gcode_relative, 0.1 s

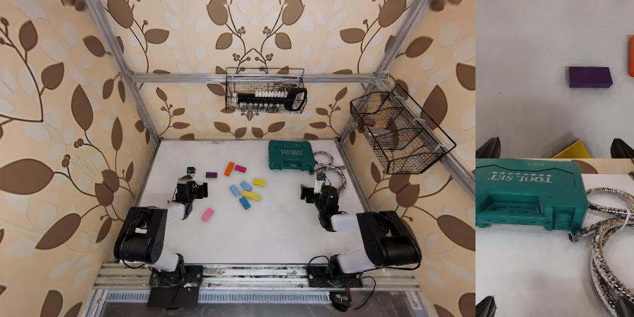R 367 -292 70, 90 -4 -44, -3 -100 2, 93. L 382 272 66, 81 -5 -59, -4 -100 3, 88. Camera -127 59 889, 63 1 -77, 1 -100 -1

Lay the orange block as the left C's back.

T2 G91 G1 X7.9 Y-8.9 Z0.4 A0.4 B1.7 C-1.0 S80.7
